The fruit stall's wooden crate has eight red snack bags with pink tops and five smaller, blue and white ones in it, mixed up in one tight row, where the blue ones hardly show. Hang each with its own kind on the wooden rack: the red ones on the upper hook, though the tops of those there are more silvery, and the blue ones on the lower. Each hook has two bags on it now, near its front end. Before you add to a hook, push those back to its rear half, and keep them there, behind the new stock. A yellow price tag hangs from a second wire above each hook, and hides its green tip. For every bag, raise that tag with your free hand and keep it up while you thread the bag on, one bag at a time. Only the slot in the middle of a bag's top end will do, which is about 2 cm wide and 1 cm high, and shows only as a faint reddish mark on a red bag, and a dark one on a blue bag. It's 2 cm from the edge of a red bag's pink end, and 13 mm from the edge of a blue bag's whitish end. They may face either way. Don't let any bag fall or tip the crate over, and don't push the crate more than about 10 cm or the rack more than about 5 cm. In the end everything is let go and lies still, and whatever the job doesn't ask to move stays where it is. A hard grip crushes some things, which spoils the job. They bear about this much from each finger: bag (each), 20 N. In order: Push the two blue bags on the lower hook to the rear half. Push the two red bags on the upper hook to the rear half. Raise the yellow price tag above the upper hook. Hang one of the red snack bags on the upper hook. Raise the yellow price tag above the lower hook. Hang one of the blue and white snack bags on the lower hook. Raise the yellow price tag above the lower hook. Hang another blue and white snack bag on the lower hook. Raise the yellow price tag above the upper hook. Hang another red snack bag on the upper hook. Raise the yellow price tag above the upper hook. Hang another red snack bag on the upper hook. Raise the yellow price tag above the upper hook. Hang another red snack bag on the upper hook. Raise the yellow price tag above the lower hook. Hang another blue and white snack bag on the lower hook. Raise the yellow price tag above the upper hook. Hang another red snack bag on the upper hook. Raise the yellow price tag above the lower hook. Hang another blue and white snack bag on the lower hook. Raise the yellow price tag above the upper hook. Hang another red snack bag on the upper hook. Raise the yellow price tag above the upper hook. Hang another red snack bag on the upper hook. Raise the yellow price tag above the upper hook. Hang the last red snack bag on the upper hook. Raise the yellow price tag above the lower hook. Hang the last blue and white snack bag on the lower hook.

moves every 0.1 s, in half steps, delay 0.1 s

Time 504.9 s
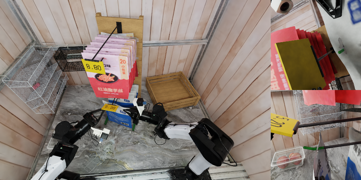C547 R481650358406492532531511594003 L457637349569492571474590536002

R498500562502484501500 L502512504495524497500
R499498560503484502500 L507510500495526497500
R502498559503486502500 L508506498497528498500
R499500537503490502517 L508498498499528497500
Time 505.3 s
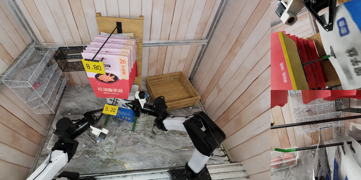C547 R482650369405492529528511595003 L457642351575496566477592532002

R495500516502492501517 L506500501499526497500
R490502501500492500510 L507506504499524497500
R490506501 L508508507499522497500
R518508497 L506510513499518497500
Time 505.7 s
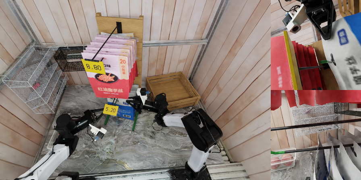C547 R484649372404490527526510596019 L457644353582497557482593532002

R548508489 L505508519501514498500
R554510488 L502504515503510499500
R567506477498498499532 L499506521503506499500
R569496467502496501532 L496508526
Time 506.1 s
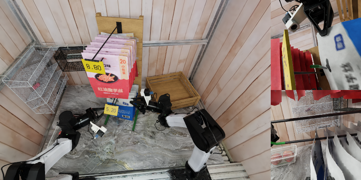C547 R490651372404491527526512596026 L459646356586497551485594532002

R560496466502496501517 L494510526
R562502463 L484510523
R562510458 L475506515502500501500
R558516458 L474504512
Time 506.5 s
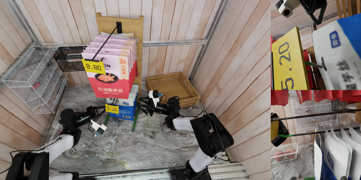C547 R501651368404491527526511596050 L458648359587496550485593532002

R561516457 L471504501
R562514451503494499500 L469504493
R557514452 L469504489
R533506464503494499500 L465504477496502500540
